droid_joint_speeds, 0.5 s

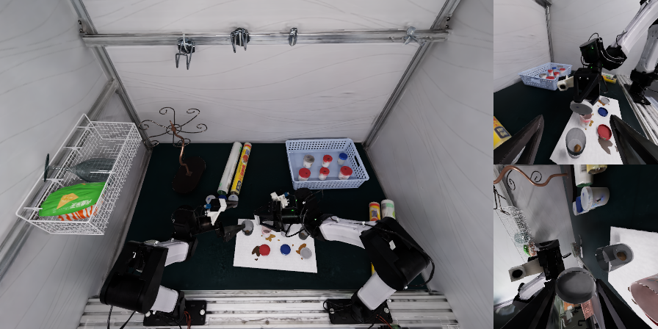R joints 31 98 43 29 -50 78, 283 18 125, 10 95 -29, -19 -26 -95, 53. L joints -12 86 20 62 62 1, 274 96 167, 28 -96 -3, -96 -28 4, 94. Camera -83 62 905, 62 0 -78, -1 -100 -1

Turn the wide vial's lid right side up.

[-0.02, 0.11, -0.01, 0.54, -0.06, 0.18, 0.54, 0.00, 0.01, 0.00, 0.03, -0.01, -0.02, 0.00]
